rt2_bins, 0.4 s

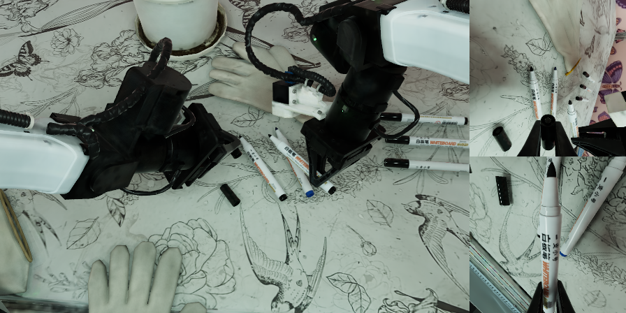R 243 -94 68, -30 24 -92, 65 -66 -38, 12. L 278 34 73, 47 -60 -65, 32 -57 76, 13. Camera -108 -5 703, 51 4 -86, 7 -100 0

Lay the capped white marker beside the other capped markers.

0 128 123 129 134 132 130 255 136 118 127 115 129 146 255
